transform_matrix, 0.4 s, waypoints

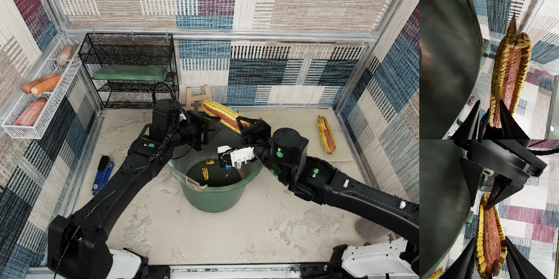R 316 -9 354, 87 46 -15, 8 16 98, 47. L 352 60 324, 55 -78 -30, 38 -8 92, 30. Camera -147 94 885, 62 -2 -79, -2 -100 1
right matrix: -0.480 0.078 0.874 0.316 0.870 0.164 0.464 -0.009 -0.107 0.983 -0.146 0.354; gripper: 0.047
left matrix: 0.741 0.380 0.554 0.352 0.622 -0.079 -0.779 0.060 -0.252 0.922 -0.295 0.324; gripper: 0.030

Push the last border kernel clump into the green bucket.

right matrix: -0.504 0.085 0.860 0.312 0.856 0.183 0.484 -0.005 -0.116 0.979 -0.165 0.349; gripper: 0.003
left matrix: 0.741 0.371 0.559 0.342 0.624 -0.075 -0.778 0.070 -0.247 0.926 -0.287 0.326; gripper: 0.032
